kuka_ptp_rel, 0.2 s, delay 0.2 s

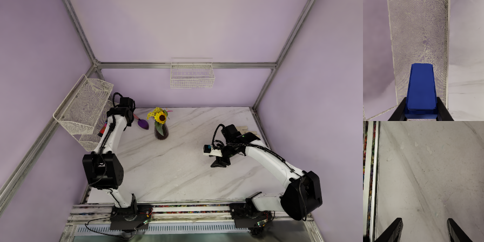R joints 23 78 61 -59 -30 -60, 211 -115 152, -2 54 -84, 100 -3 -4, 55. L joints 0 98 93 -59 -46 23, 387 430 249, 29 73 -62, -4 -64 -77, 31. Camera -127 59 890, 64 -2 -77, -2 -100 1

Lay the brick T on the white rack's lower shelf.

R: GRIP(56.1)
L: PTP_REL {A1 0.01, A2 0.14, A3 0.15, A4 -0.28, A5 0.05, A6 -0.34}
L: GRIP(17.7)
